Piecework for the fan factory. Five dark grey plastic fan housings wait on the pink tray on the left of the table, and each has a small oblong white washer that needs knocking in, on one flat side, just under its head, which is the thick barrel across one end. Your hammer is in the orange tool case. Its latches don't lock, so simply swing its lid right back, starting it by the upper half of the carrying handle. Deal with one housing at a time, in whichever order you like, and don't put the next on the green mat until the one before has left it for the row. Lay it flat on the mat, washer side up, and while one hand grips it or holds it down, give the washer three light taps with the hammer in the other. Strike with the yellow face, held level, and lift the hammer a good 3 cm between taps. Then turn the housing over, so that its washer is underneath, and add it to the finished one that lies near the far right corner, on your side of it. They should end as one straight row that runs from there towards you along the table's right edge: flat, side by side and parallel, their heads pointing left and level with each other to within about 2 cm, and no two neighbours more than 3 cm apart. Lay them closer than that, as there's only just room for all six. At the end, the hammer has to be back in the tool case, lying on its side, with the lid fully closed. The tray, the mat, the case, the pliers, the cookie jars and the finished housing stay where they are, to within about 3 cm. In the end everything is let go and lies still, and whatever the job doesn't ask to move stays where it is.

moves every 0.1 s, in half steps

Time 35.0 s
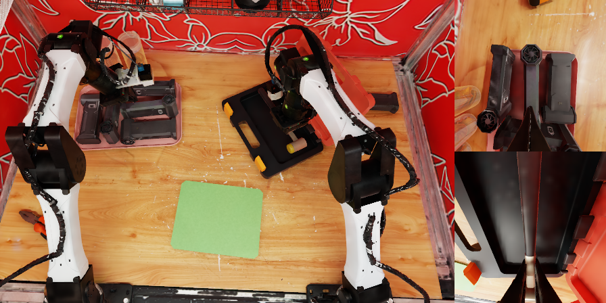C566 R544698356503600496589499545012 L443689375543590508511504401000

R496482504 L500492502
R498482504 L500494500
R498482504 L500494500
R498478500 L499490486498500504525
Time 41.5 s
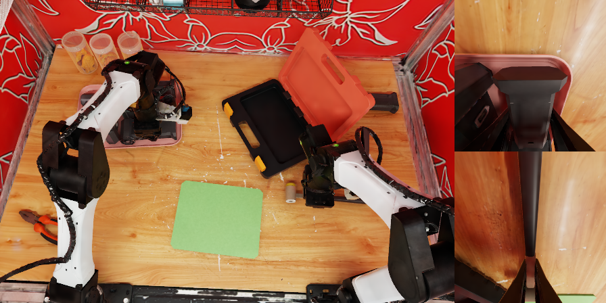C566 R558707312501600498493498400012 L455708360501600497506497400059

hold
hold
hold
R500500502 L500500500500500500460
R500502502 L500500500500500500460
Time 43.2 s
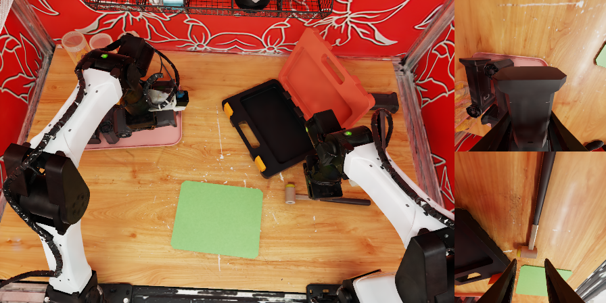C566 R555692313494600498513499401043 L458682355512598515516513402049

R449440477500412534507 L582386469557464437490
R443440479504406538505 L585386475560464429490
R441436483510404539506 L585382477558468419490
R437436486514404541500 L585376473557474413490
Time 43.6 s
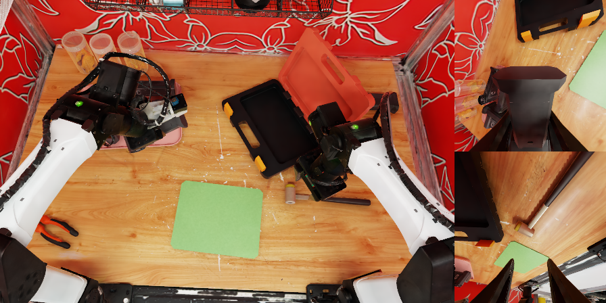C566 R549685311481598494548504413050 L466669344532587538534527410049

R437436486518404541506 L582372467553480405490
R437434486520404543500 L582366461551486401490
R437432486527406545506 L577364452544496397490
R435434488529406546500 L575358442542502395490
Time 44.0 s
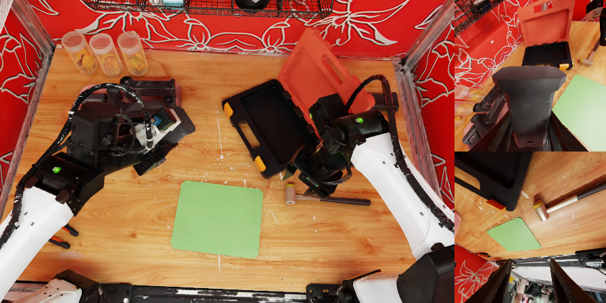C566 R541677310467594491579522443057 L473655331558558557553526419049

R435436486531408548506 L566356430538512396490
R435434486535408550505 L562354418536518394490
R435434488537412550506 L553354405534526396490
R433436488539412552500 L546356393532532396490
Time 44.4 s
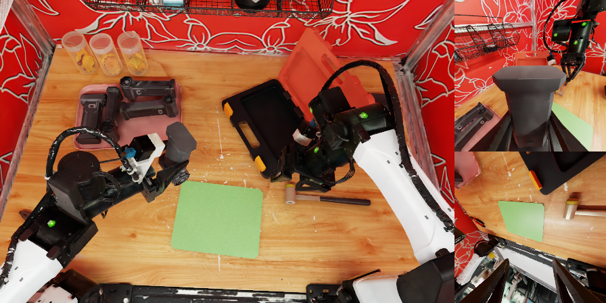C566 R532667308452587487588547490065 L480642314582515556555508417049

R431436490541414554506 L536366394529534404490
R433436490543416554505 L526374398527534412490
R433436490545420556506 L514392423522526433490
R433432490549422557500 L505408444519518447490
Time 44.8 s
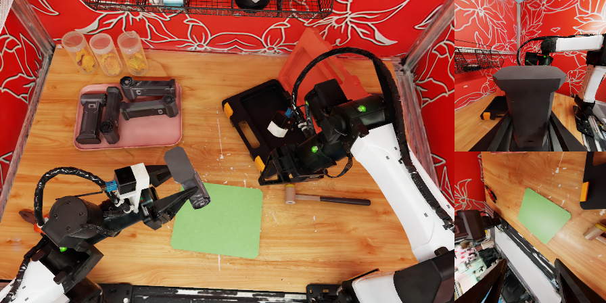C566 R524659307440578482571562534072 L485634299590484541541497409049

R433432490551424559500 L496422468518510461490
R433432490552426561500 L495442482515504473490
R433432490554428563500 L494454492511500479490
R433430490556430565500 L496464494509500483490
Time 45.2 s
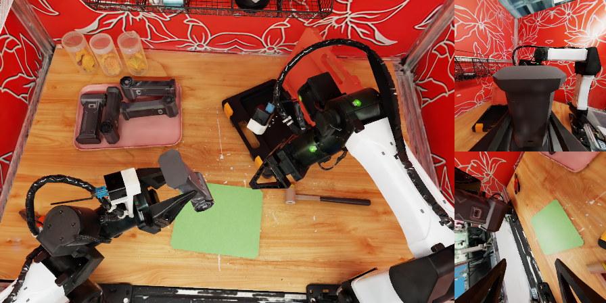C566 R517651305430567477537562569073 L485629296589476538539496408049

R433428490558434567500 L496468496507500486490
R435426490560436569500 L496470496507500488490
R435424490560440571500 L496472496507500490490
R437424491560444573500 L496476498508498492490
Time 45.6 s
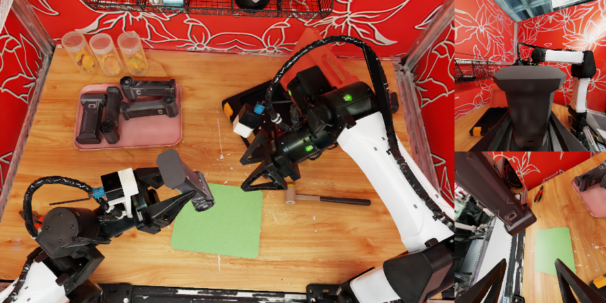C566 R509643303421554471497544590073 L484627296589472537538496407049

R439426491558448573500 L496482498506498494490
R442428493558452571500 L498488500504498496490
R450438495548462561500 L498492502
R458448496539470550500 L498498504
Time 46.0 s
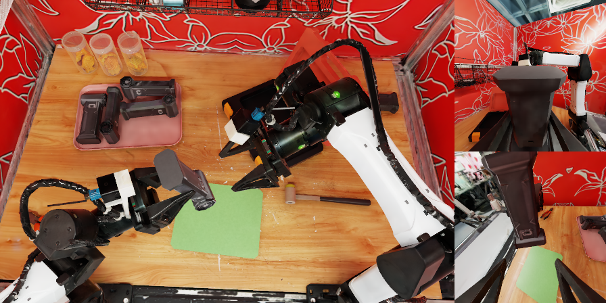C566 R502637302416542465469516594073 L484625295588469536538497407049

R472460500524482537500 L498500504
R480470501514488527500
R486476503505492520500
R488480503501494516500
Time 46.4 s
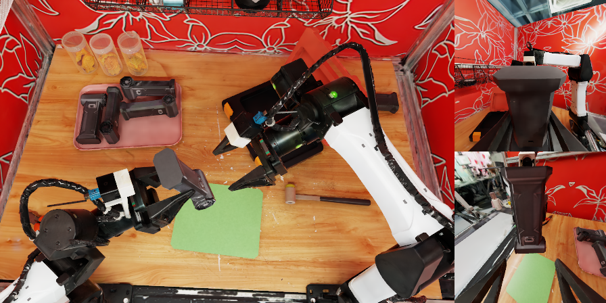C566 R501635301415538464463506593073 L484625295588469537538497408049

R490480503499496514500
R490482501499496512500
R492484500499498510500
R494488500500498508500
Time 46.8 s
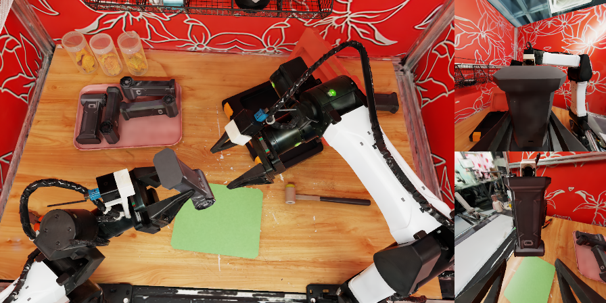C566 R500633302414534462462504592073 L484625295588469537538497408049

R496494500
hold
hold
hold
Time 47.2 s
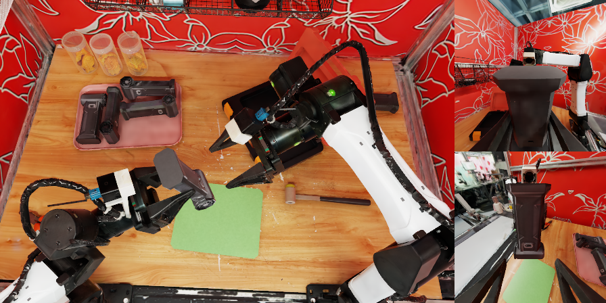C566 R499632302413532462461504592073 L484626295588470537538497408049

hold
hold
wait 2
R496502498
R490502499500502502500
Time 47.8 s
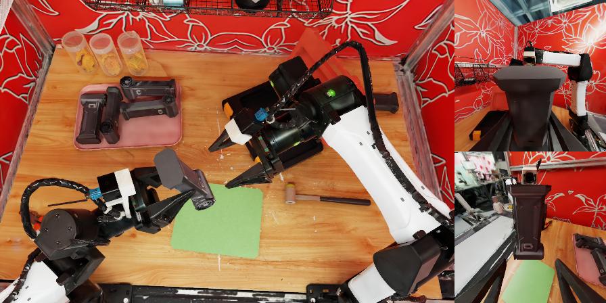C566 R499632302413532462461502592073 L484626296588470537538497408049

R478506493498502504500
R469508486496504504500
R460506474496504506500
R454498473498504508500
